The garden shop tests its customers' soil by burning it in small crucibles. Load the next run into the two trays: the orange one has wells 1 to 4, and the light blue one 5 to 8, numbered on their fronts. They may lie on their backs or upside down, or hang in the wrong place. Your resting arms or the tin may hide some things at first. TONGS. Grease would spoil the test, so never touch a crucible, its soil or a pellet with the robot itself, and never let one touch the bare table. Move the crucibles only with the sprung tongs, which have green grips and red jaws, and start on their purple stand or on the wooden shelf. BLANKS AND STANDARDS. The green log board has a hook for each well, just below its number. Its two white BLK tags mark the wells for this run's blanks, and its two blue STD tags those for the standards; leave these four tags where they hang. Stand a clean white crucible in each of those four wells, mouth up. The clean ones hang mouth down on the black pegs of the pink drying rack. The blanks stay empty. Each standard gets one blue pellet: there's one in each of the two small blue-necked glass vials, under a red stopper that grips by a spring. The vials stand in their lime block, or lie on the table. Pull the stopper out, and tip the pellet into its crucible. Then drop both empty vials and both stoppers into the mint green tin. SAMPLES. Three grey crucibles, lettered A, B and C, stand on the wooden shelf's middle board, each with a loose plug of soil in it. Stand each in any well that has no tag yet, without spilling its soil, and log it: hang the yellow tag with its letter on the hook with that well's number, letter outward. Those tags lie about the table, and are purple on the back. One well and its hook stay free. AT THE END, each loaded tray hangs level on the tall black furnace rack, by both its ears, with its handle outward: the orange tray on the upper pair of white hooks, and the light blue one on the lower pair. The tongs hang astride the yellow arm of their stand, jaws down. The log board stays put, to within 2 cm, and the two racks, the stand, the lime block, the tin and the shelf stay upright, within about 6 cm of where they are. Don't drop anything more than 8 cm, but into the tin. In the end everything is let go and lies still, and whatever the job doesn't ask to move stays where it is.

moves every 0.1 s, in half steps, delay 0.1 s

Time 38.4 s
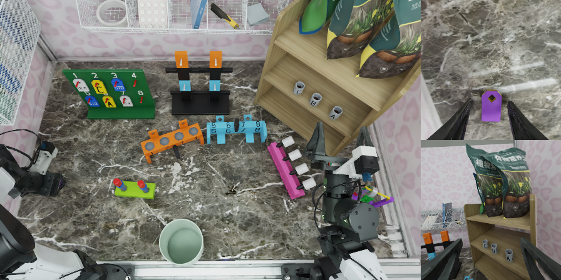C566 R567640322514465593599513490094 L381724311505596527599500483057

L506506498
L504502498
hold
hold
L499500498498500501469
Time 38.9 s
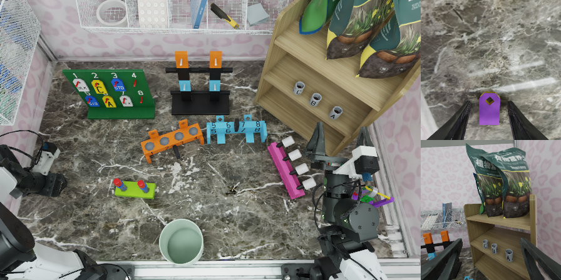C566 R567640322514465593599513490094 L382725311505596527598499482057

L499500498498500501469
L499500498500500500484
hold
hold
hold
L499500498500500500506
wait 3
R496500500502498510500 L511492489497500499500
R493498499505496522500 L519486479494500496500
R472506501503486540500 L529474466493500494500
